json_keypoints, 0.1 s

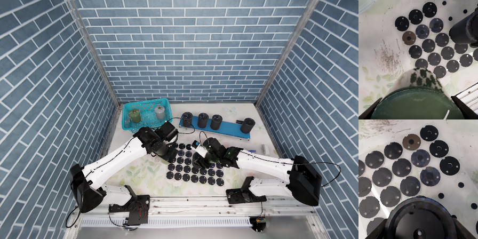R 195 -77 92, 36 47 -81, 79 -61 0, 70. L 185 102 201, 25 -17 -95, -58 -82 0, 78. Camera -154 53 883, 63 -3 -78, -6 -100 -1
{"right": {"points": [151.8, -132.9, 189.2, 159.5, -49.5, 92.3, 230.2, -104.5, 92.0]}, "left": {"points": [154.9, 122.1, 315.9, 156.4, 61.7, 201.3, 212.9, 141.4, 201.7]}}

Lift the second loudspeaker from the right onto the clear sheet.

{"right": {"points": [151.9, -132.8, 189.2, 164.3, -53.1, 92.2, 225.6, -100.8, 92.0]}, "left": {"points": [154.8, 122.2, 315.9, 159.7, 66.3, 201.4, 209.6, 136.7, 201.7]}}
